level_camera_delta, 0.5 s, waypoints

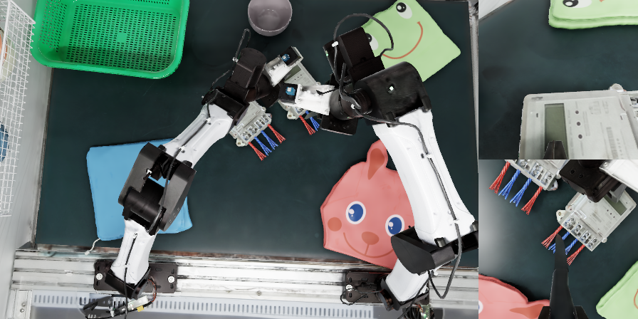R 175 715 199, -11 98 16, 20 -14 97, 18. L 114 877 331, 69 57 45, 54 1 -84, 0. Camera 940, 0 99 13, 100 0 0

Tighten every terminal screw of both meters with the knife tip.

R499485499506493500482 L497510495497500502500
